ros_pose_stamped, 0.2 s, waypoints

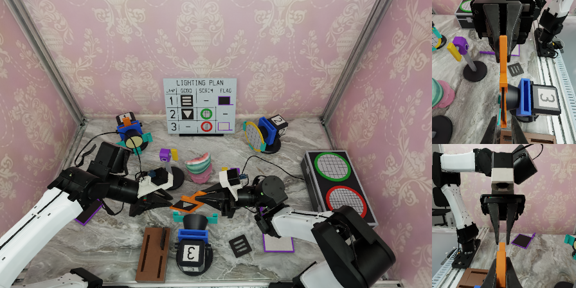R 200 -5 257, -6 99 12, 100 6 0, 8. L 194 81 244, 5 -80 -59, -100 -6 0, 15. Camera -127 -39 879, 63 -1 -77, -1 -100 1
right_pose: {position: {x: 0.2000, y: -0.0053, z: 0.2575}, orientation: {x: -0.455, y: -0.485, z: -0.513, w: 0.544}}
right_gripper: {position: 0.0079}
left_pose: {position: {x: 0.1944, y: 0.0806, z: 0.2439}, orientation: {x: 0.651, y: -0.611, z: 0.329, w: 0.308}}
left_gripper: {position: 0.0152}

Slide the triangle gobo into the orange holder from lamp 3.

right_pose: {position: {x: 0.2000, y: -0.0053, z: 0.2573}, orientation: {x: -0.456, y: -0.484, z: -0.513, w: 0.543}}
right_gripper: {position: 0.0000}
left_pose: {position: {x: 0.1932, y: 0.0807, z: 0.2478}, orientation: {x: 0.647, y: -0.612, z: 0.331, w: 0.311}}
